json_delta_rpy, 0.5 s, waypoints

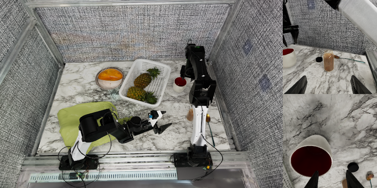R 471 -337 121, 2 -7 -100, -35 -93 6, 45. L 191 -171 144, 33 -94 3, -94 -33 0, 71. Camera -183 -37 961, 55 0 -84, -2 -100 -1

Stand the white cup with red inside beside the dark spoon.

{"right": {"position": {"x": -2.0, "y": -0.3, "z": -52.9}, "rotation": {"roll": 0.5, "pitch": 2.4, "yaw": 0.0}, "grip": 0.47}, "left": {"position": {"x": 0.0, "y": 0.0, "z": 0.1}, "rotation": {"roll": -0.1, "pitch": 0.0, "yaw": 0.0}, "grip": 0.77}}
